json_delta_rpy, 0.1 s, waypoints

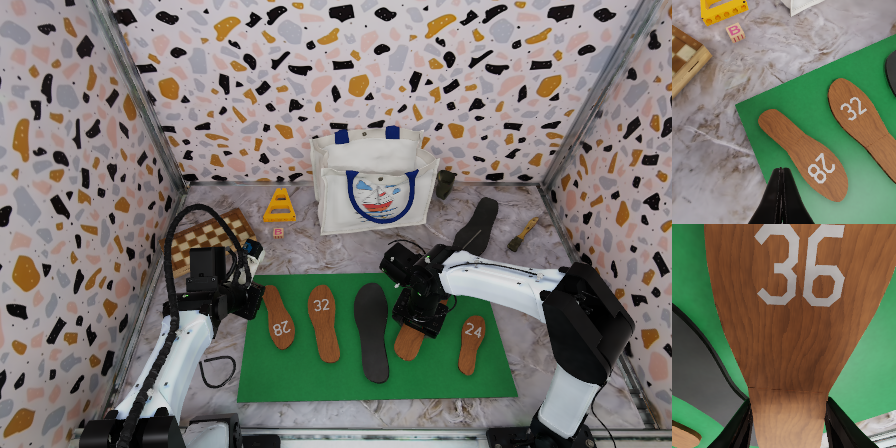R 234 -87 63, -1 0 -100, -51 -86 1, 52. L 297 264 137, 58 -27 -77, -42 -91 0, 0. Camera -139 95 883, 64 -1 -77, -3 -100 -1

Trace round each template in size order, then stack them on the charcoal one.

{"right": {"position": {"x": -15.0, "y": 49.8, "z": 19.5}, "rotation": {"roll": 0.0, "pitch": -0.6, "yaw": 19.1}, "grip": 0.13}, "left": {"position": {"x": 0.0, "y": 0.1, "z": -0.2}, "rotation": {"roll": 0.2, "pitch": -0.3, "yaw": -0.3}}}
